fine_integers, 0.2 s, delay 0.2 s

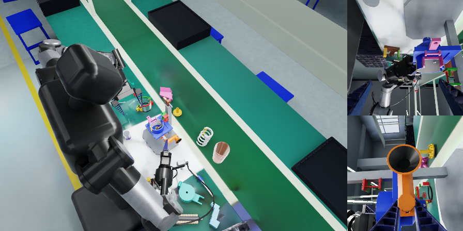R 289 -74 121, 66 75 -2, -4 0 -100, 22. L 213 138 232, 0 -68 -73, 100 2 -2, 103. Camera 26 -536 1228, 29 45 -84, 83 -55 0
28948,-7411,12130,-15060,5958,-5382,2204,21306,13800,23197,17647,18055,-7110,10276

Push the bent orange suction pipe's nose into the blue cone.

28912,-6798,12140,-15050,6011,-5387,780,21319,13807,23194,17645,18056,-7112,10328
